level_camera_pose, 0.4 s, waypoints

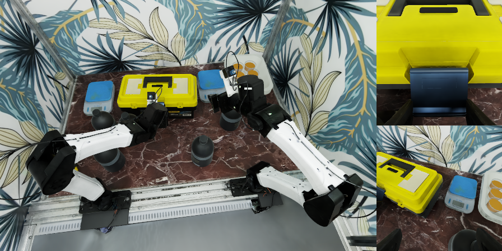R 111 576 485, -40 47 78, 89 0 46, 90. L -154 718 493, 1 58 82, 100 -1 -1, 60. Camera 852, -2 86 51, 100 2 0
R528644371460547578589500546090 L462679373501558582600499499060

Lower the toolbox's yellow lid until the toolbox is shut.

R528644371460548578589500546090 L463681378500520598600499500049
